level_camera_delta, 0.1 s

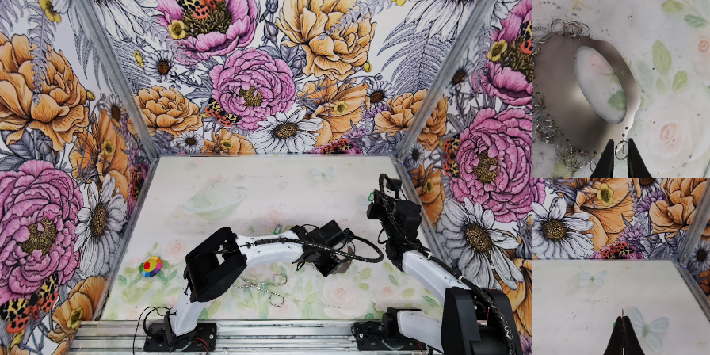R 368 697 521, 0 23 97, 100 0 0, 2. L 208 823 337, 49 86 12, 47 -15 -87, 12. Camera 886, 0 76 65, 100 0 0

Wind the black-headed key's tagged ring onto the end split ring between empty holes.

R500500500500500500498 L491514489489503510499
